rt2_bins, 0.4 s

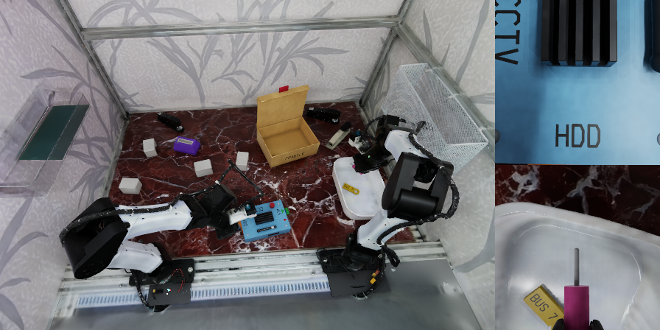R 299 -397 84, 22 5 -97, 25 -97 1, 14. L 131 62 29, 10 -48 -87, -98 -19 -1, 21. Camera -199 32 872, 57 -2 -82, -6 -100 -2

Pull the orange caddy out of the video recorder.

0 121 131 103 131 135 129 255 128 128 128 128 128 128 255
